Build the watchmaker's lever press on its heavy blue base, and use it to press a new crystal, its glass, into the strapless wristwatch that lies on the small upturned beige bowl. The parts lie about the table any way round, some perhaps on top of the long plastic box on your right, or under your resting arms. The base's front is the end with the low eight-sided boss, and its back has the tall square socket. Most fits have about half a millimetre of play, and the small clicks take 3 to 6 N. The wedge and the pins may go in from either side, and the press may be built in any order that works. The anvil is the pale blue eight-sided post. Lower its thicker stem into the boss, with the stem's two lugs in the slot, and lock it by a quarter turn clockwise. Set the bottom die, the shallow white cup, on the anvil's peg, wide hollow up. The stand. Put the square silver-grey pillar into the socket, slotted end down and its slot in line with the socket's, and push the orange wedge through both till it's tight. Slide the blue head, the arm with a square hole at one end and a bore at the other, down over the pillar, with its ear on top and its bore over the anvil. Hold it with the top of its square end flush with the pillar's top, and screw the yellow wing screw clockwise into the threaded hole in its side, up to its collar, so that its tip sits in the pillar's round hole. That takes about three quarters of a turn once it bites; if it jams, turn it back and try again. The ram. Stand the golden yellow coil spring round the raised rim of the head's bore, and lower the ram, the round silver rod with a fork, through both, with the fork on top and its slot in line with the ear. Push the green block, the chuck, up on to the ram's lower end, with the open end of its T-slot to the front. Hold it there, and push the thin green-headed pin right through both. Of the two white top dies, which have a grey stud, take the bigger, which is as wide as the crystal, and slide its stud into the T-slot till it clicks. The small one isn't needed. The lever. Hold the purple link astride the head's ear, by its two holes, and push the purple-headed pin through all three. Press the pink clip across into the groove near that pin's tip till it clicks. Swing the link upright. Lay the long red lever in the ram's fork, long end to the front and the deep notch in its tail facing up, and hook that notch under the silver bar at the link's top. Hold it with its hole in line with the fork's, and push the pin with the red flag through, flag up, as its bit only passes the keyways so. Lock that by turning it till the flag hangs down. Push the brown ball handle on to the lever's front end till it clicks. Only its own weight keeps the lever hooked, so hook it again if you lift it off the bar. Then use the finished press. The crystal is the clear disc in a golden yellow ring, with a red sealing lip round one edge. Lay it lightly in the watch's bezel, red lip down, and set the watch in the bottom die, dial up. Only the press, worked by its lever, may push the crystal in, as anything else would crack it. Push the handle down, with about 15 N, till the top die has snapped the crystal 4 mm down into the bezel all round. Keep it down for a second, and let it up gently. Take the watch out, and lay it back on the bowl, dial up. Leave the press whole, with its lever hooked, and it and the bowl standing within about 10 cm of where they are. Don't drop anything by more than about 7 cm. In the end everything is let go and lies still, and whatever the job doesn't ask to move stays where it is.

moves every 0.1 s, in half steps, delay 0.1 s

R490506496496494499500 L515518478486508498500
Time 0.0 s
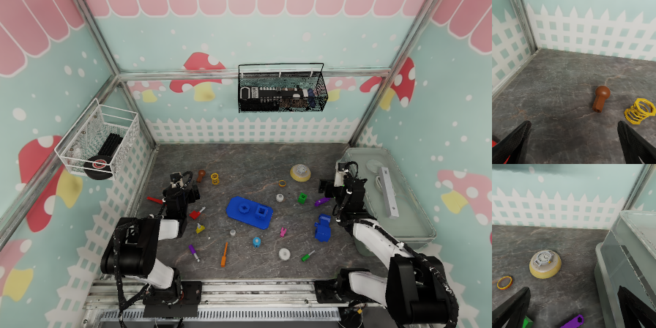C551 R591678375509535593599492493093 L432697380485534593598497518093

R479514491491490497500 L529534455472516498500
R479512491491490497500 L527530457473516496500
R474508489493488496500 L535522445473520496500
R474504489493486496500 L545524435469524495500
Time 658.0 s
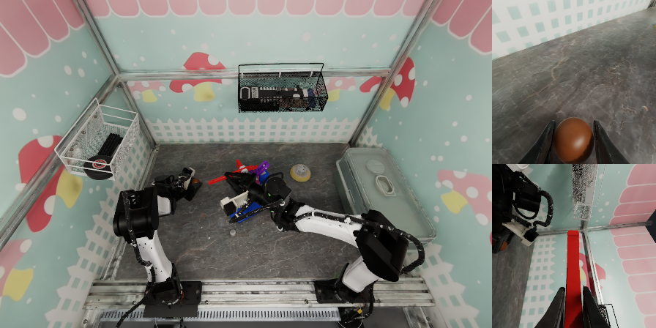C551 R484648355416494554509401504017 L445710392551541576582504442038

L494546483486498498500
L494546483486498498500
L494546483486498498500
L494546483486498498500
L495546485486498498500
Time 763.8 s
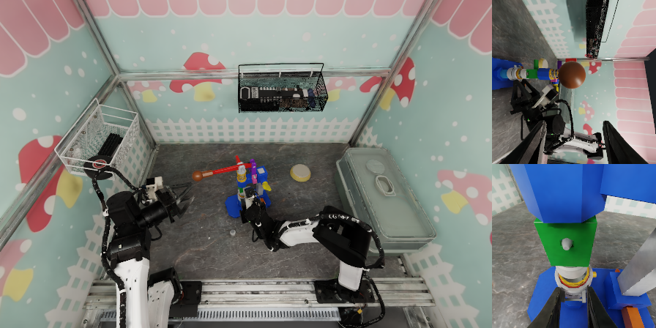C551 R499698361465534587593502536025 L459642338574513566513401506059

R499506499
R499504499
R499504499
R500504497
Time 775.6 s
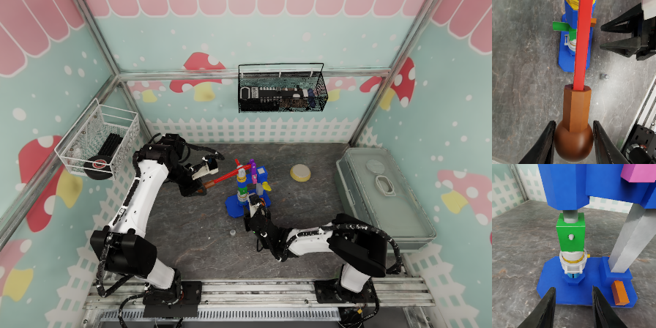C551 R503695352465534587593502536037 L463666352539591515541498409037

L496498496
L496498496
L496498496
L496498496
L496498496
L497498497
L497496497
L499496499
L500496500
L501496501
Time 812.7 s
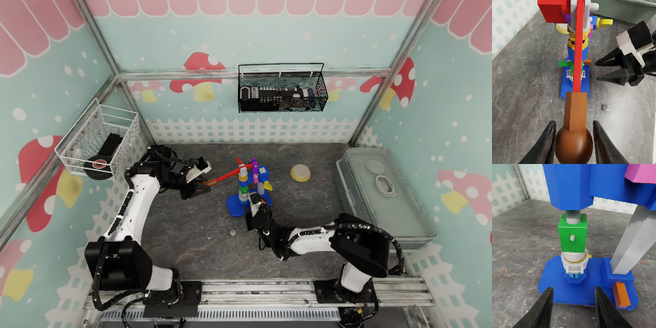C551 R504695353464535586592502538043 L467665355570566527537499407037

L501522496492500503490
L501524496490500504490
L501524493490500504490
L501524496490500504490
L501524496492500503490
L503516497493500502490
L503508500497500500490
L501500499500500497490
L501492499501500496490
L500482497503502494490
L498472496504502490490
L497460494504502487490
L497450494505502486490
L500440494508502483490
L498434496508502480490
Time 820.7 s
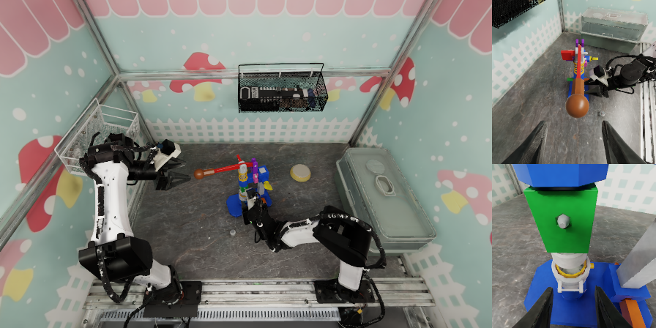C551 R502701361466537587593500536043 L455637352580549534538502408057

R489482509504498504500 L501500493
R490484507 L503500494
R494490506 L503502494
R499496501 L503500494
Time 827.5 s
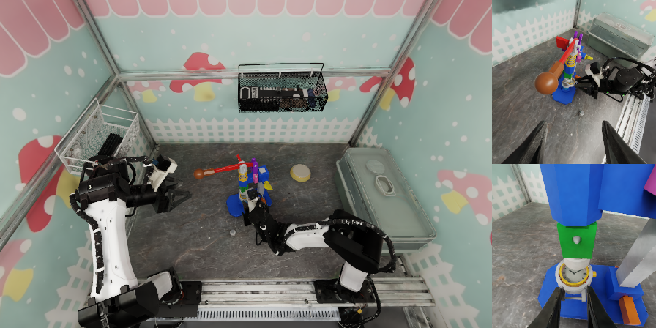C551 R501694356463534586592503539025 L456639336574550545560483422057

R528514471498506496490 L474476556539496515500
R530514468500506494490 L476478557539498515500
R536516462498508493490 L476476557539498515500
R540518458498508493490 L476476557540498516500
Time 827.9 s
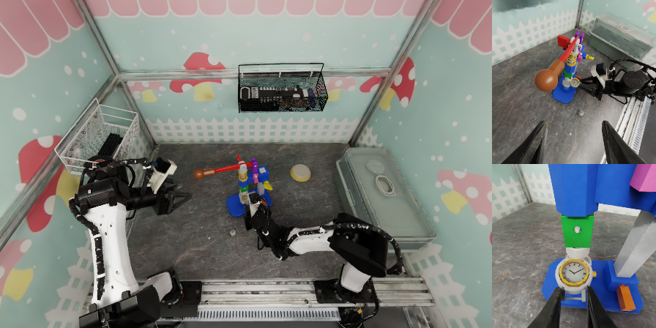C551 R503694352462533587592504538025 L456639335573550547561483423057

R551520455497510492490 L477476553539498515500
R564524453497512492490 L480478550536498515500
R583526480497512489490 L481480546533500512500
R598528505497512489490 L484480540530500512500
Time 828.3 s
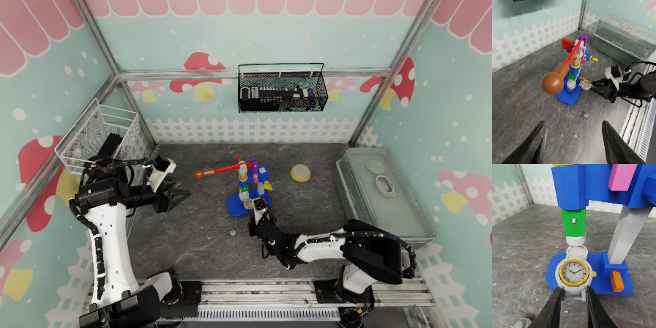C551 R507692345463532587593506538025 L455638337572549549562487423057

R590528519497510489490 L487482534526500511500
R584526533497508489490 L489484529523500508500
R574524538498502490490 L492486523519500507500
R565522537498500490490 L495488517514500505500
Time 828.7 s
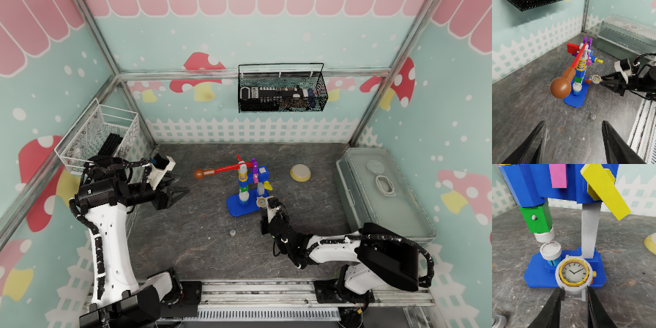C551 R520693349469532589595505531025 L454637340570548553563494422057

R565522539498498490490 L496490513511500505500
R559518542498496490490 L499494507507500504500
R550518537497496492490 L500496503
R549518538497496492490
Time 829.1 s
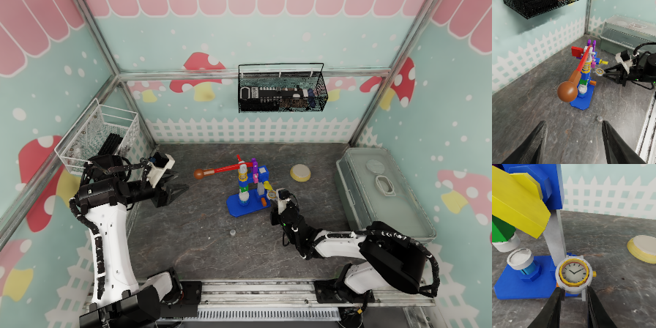C551 R530693357473532591596504528025 L453636342569546555563499422057

R548520543498496493490
R553518548498498493490 L501500496
R556522554497498492490 L501498496
R549524555494496492490 L501498496
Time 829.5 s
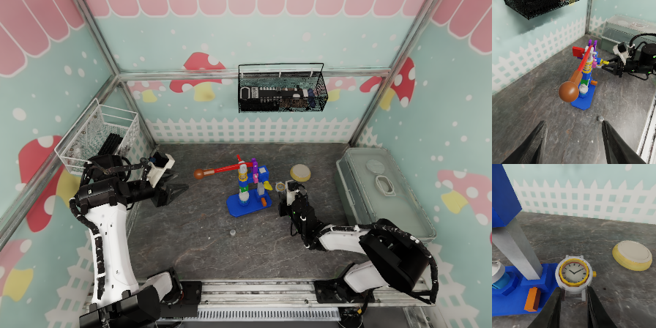C551 R541692366476532592597503524025 L453636343569546556563500422057

R547520561496498493490
R544516564497498494490
R544518564497498494490
R545520563497498494490
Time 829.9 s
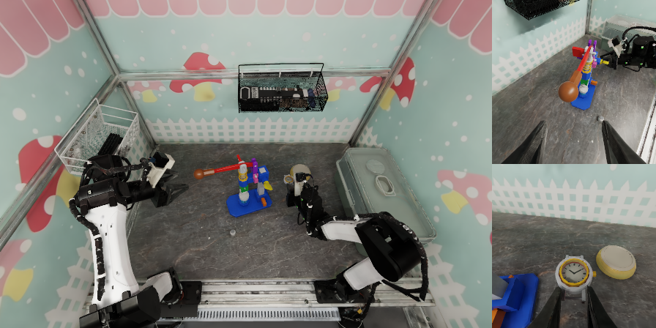C551 R549693376480532593598502520025 L453636342569546556563501422057

R547522564496498496490
R545522565496500496490
R547522567496500496490
R547526567496502496490
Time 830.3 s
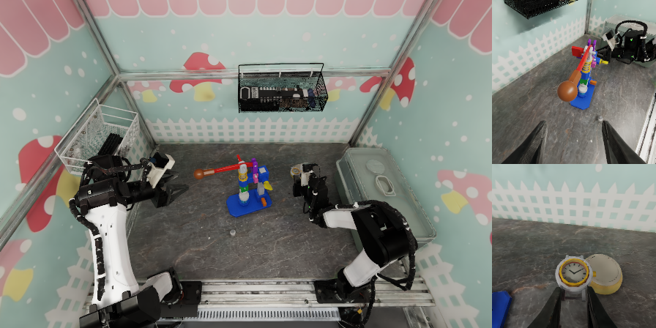C551 R559693388484532593599502516025 L453636342569547556563500422057

R548532565496504496490
R548536563496504496490
R542546554496506496490
R535550544497506497490
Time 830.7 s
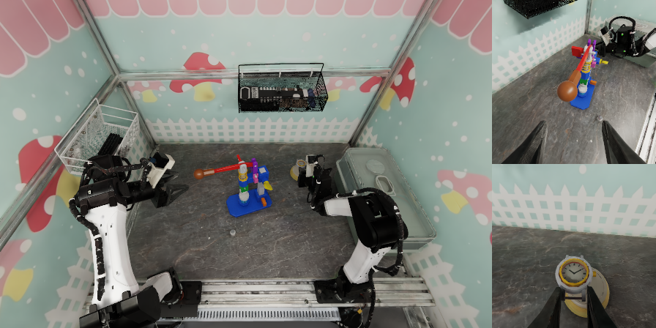C551 R568694400489531594599501512025 L453636342569547556563500422057

R525548532497504497490
R515552517
R509548508
R504544504500500497490
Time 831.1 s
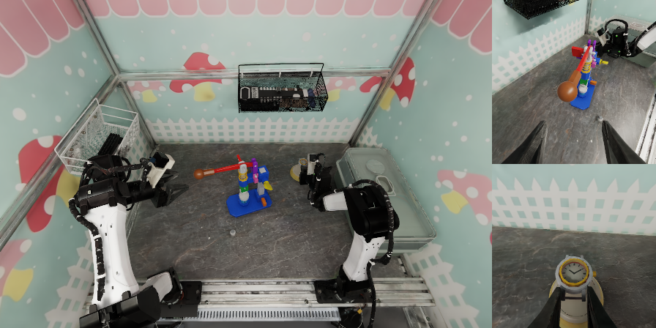C551 R571698405492532594600501509025 L453636342569547556563500422057

R504544501
R506542500497500497490
R506544497494500497490
R506548494491500497490
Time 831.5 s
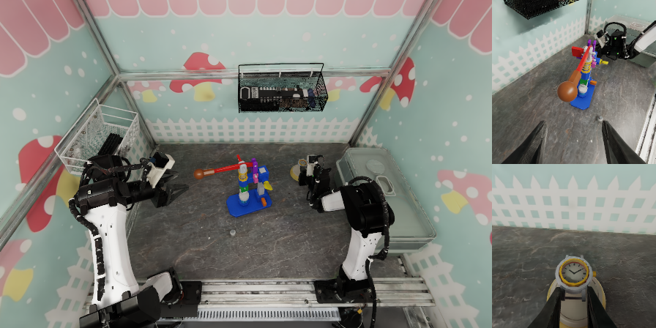C551 R571701406491530595600501509025 L453636342569547556563500422057

R504550493490500496490
R505552491490500496490
R505546491491500497490
R504542493491500497490
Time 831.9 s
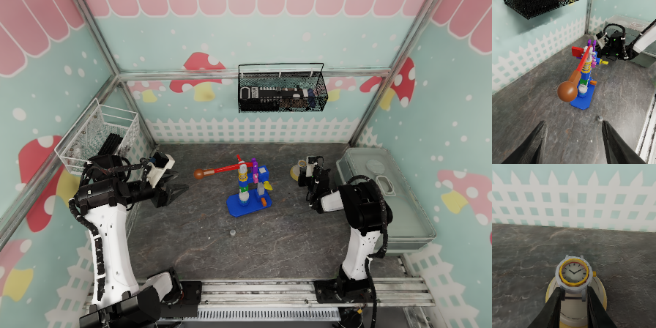C551 R571703406491531595600501509025 L453636342569547556563500422057

R504538493493500496490
R504538493493500496490
R504538493493498496490
R504538493491498497490
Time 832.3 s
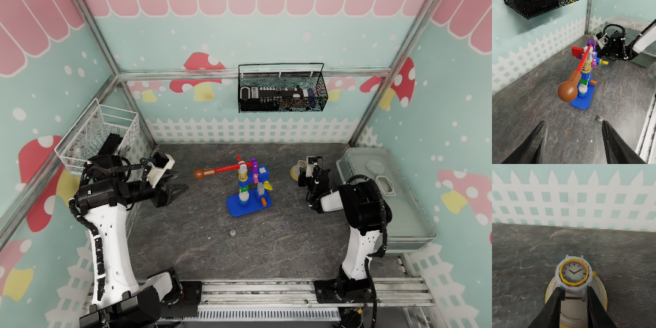C551 R571704406491531595600501509025 L453636342569547556563500422057

R504534493491500497490
R504522493
R506512494
R504510493
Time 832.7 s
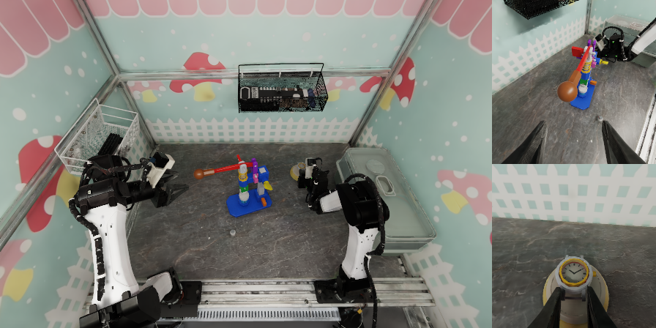C551 R571707405492533594600500509025 L453636342569547556563500422057

R503510494
R501506496
hold
hold
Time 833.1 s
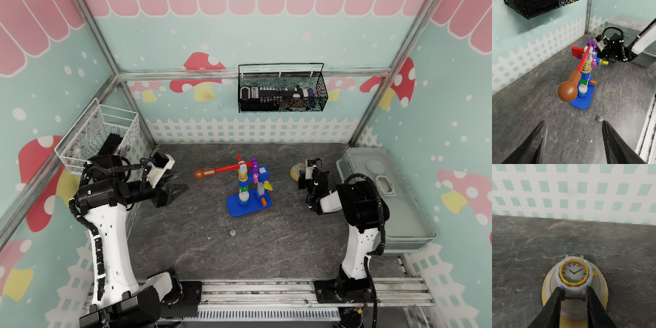C551 R571708405492534594600500509025 L453636342569547556563500422057

hold
R500504500500500500490
R500504500501498501490
R501508499
R501508499
R500504500
R499498501
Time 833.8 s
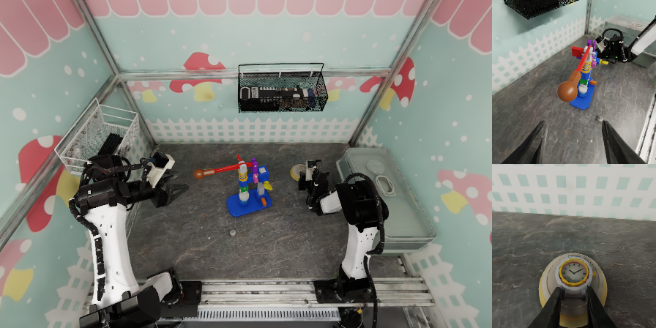C551 R572710404492536593600500508025 L453636342569547556563500422057

R497496503
R499496504
R499498504
R497500503
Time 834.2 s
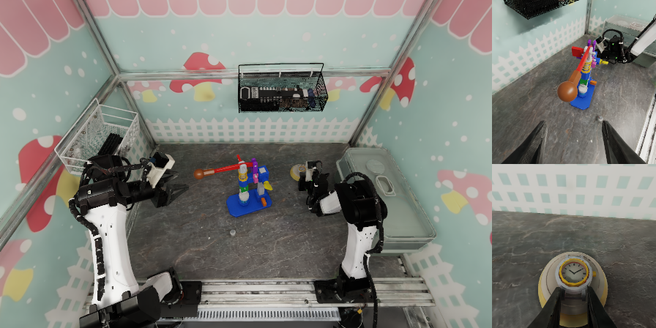C551 R572711404492535593600500508025 L453636342569547556563500422057

R497502503
R499504501
hold
hold
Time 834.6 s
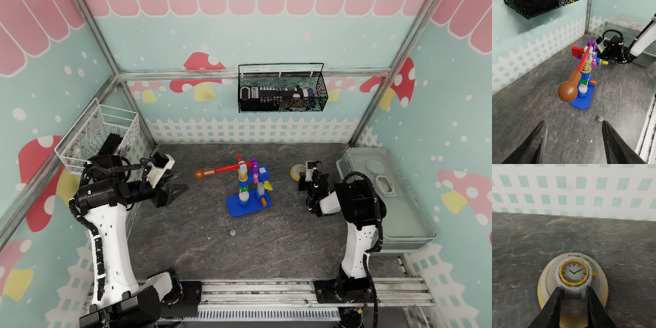C551 R572711404492534594600500508025 L453636342569547556563500422057

hold
hold
hold
hold
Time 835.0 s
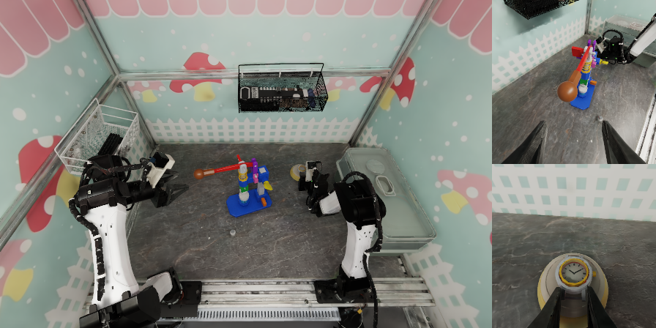C551 R572711404492533594600500509025 L453636342569547556563500422057

hold
R499502499497500500516
R499502499497500500516
R499502499497500500513
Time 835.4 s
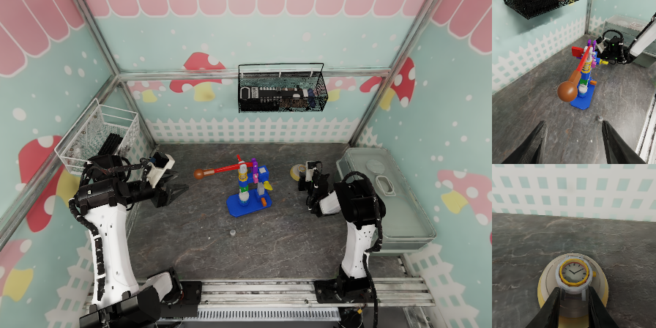C551 R572711404492533594600500509033 L453636342569547556563500422057

hold
R501496490500500500500
R502488480
R505484460
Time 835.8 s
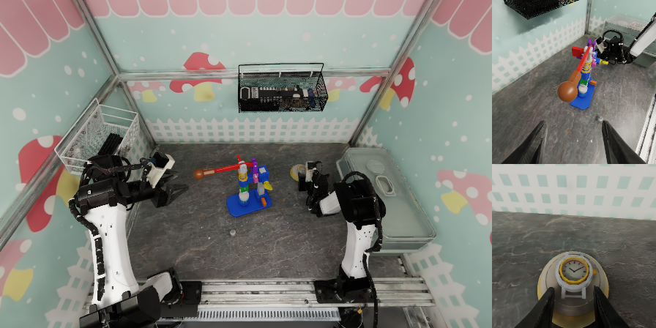C551 R572712404492534594600500509040 L453636342569547556563500422057

R504476446500500500500
R504454443500500500500
R503426450503500500500
R501406470510500501500
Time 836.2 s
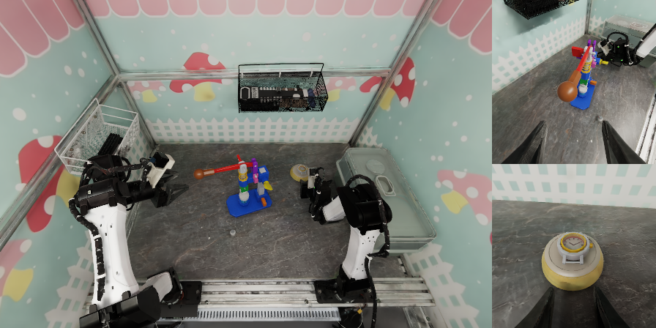C551 R574712394492538592600500509040 L453636342569547556563500422057

R500410480511500500500
R500446489506500500500
R498478490
R498494493
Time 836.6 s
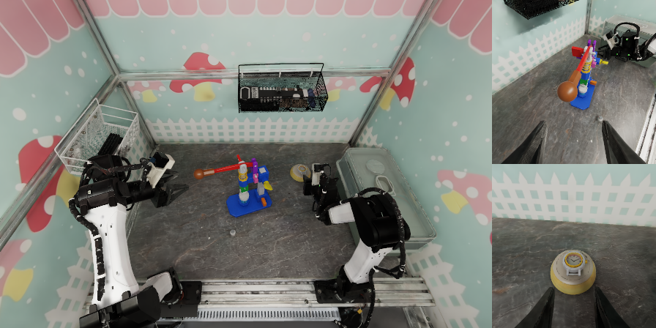C551 R574700392491533594600500509040 L453636342569547556563500422057

R498496496
R497490497
R499486499
R499486499
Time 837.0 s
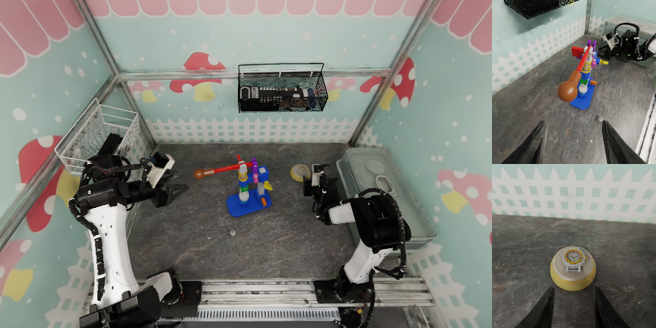C551 R574701391492535593600500509040 L453636342569547556563500422057

R500486500
R499490501
R500496500
hold
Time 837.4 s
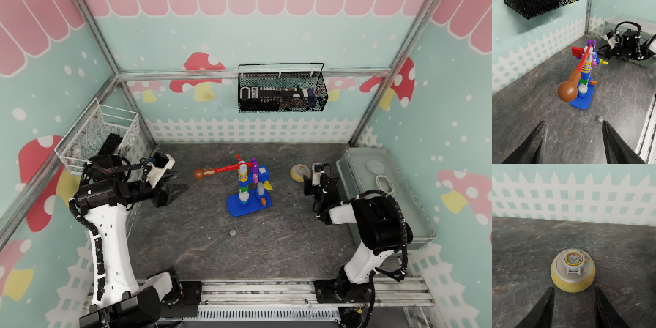C551 R574699391492534594600500509040 L453636342569547556563500422057

hold
hold
hold
hold
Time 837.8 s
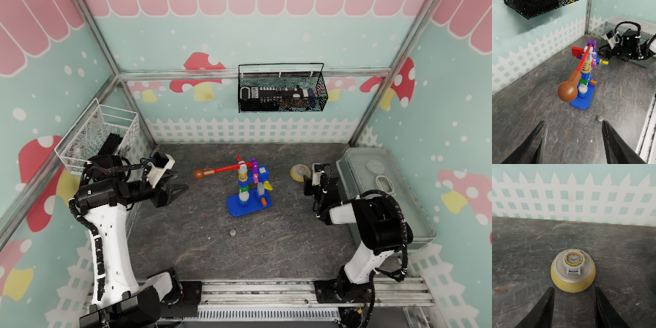C551 R574699391492533594600500509040 L453636342569547556563500422057

hold
hold
hold
hold
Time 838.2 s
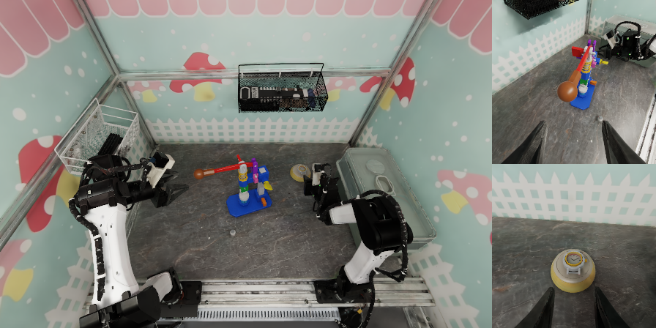C551 R574699391492533594600500509040 L453636342569547556563500422057

hold
hold
hold
hold
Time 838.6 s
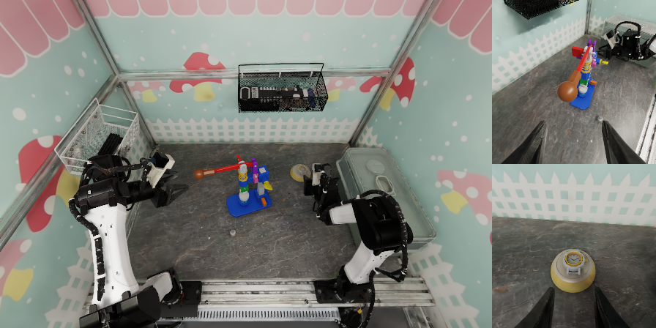C551 R574699391492533594600500509040 L453636342569547556563500422057

done
